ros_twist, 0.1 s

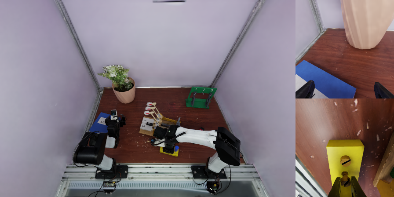R 133 -60 48, 1 -4 -100, 97 -23 2, 14. L 358 325 95, 94 19 -28, 17 -98 -9, 86. Camera -123 67 884, 64 1 -77, 0 -100 -1

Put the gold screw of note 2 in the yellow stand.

right_twist: {linear: {x: 0.004, y: -0.001, z: -0.002}, angular: {x: 0.00, y: 0.00, z: 0.00}}
right_gripper: {position: 0.000}
left_twist: {linear: {x: 0.000, y: 0.000, z: 0.000}, angular: {x: 0.00, y: 0.00, z: 0.00}}
left_gripper: {position: 0.086}
